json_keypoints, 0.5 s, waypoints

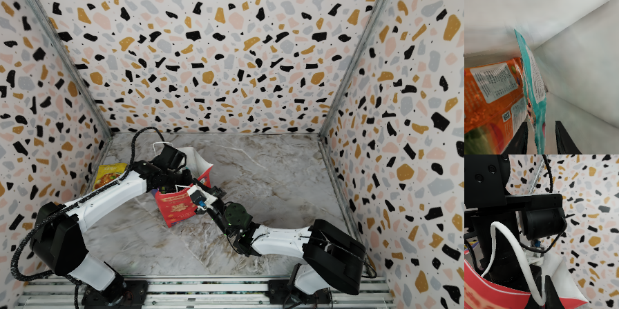R 260 35 286, 75 64 19, 52 -74 43, 4. L 332 79 153, 37 -35 -86, 6 -91 40, 28. Camera -126 -71 888, 64 -1 -77, -1 -100 1
{"right": {"points": [170.0, -41.3, 263.7, 253.6, 44.0, 280.9, 266.3, 25.9, 291.3]}, "left": {"points": [287.7, 120.7, 256.3, 333.4, 56.5, 162.6, 330.4, 100.7, 143.3]}}

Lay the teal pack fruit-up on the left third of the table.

{"right": {"points": [170.0, -41.3, 263.7, 254.2, 43.1, 281.4, 265.7, 26.8, 290.8]}, "left": {"points": [287.6, 120.9, 255.8, 332.9, 63.4, 159.3, 330.8, 94.2, 145.8]}}
